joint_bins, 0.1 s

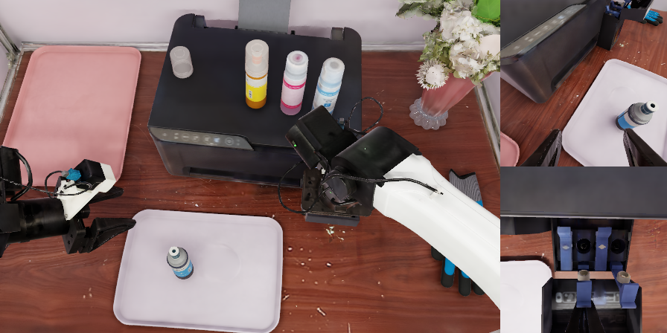R joints 38 91 78 -65 12 42, 282 -138 152, 27 -5 -96, -12 -99 1, 0. L joints 9 69 47 -45 55 62, 261 208 174, 34 -77 -54, -91 -42 3, 58. Camera -4 1 830, 46 -1 -89, -1 -100 0

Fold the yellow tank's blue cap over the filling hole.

128 129 130 127 129 127 0 131 123 116 129 132 136 157
